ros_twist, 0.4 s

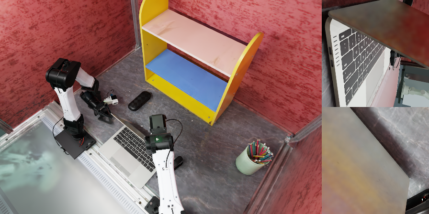R 176 -104 190, 24 28 -93, 77 -64 0, 0. L 157 216 70, 0 -95 -31, 1 -31 95, 88. Camera -75 -336 1007, 42 36 -84, 65 -76 0

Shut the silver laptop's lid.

right_twist: {linear: {x: -0.112, y: 0.007, z: -0.080}, angular: {x: -0.15, y: 0.12, z: 0.30}}
right_gripper: {position: 0.000}
left_twist: {linear: {x: 0.000, y: 0.000, z: 0.000}, angular: {x: 0.00, y: 0.00, z: 0.00}}
left_gripper: {position: 0.088}
